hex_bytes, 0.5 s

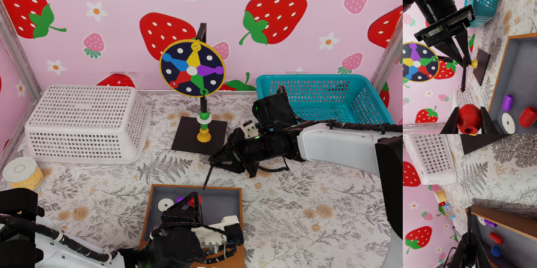R 33 592 474, -79 59 18, 53 80 -29, 14. L -17 584 355, 25 20 95, 16 96 -24, 26. Camera 714, 0 73 69, 100 0 0

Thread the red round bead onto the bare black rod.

800800800800800800FFF7FF80B800800800800CB6
